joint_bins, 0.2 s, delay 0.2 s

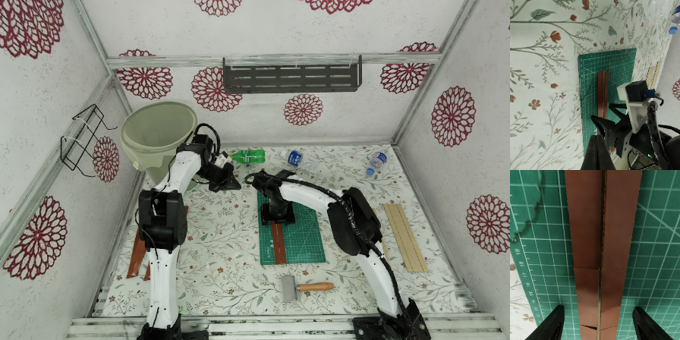R joints 38 135 108 -64 -1 39, 354 -27 18, 0 0 -100, -1 -100 0, 66. L joints -10 134 119 -65 43 -13, 458 104 121, -1 -69 -72, -3 -72 69, 0. Camera -104 68 878, 64 -3 -77, -7 -100 -2

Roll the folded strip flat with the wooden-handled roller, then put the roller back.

128 110 113 136 127 113 180 128 128 128 128 128 128 0
